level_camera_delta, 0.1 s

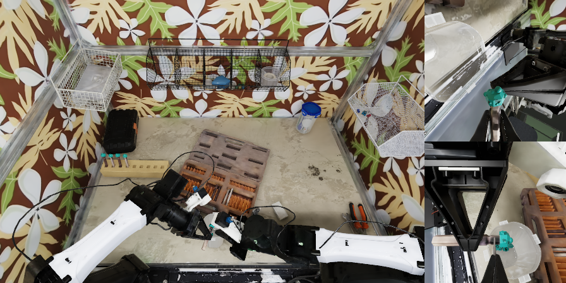R 20 713 221, -77 56 31, 37 -1 93, 2. L -18 701 210, 75 59 -30, 55 -81 -20, 10. Camera 885, 0 78 63, 100 0 0

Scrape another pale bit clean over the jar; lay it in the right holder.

R507499518500506500498 L500500500500500500490
